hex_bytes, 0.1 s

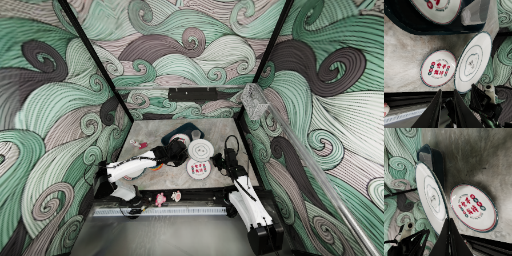R 127 740 354, -51 63 58, 41 78 -48, 4. L -47 711 344, 45 83 34, 67 -56 48, 24. Camera 894, -1 76 65, 100 1 0

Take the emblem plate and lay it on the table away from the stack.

8708577A67FC82C823FFF7D478B86A7F57E8824BF8
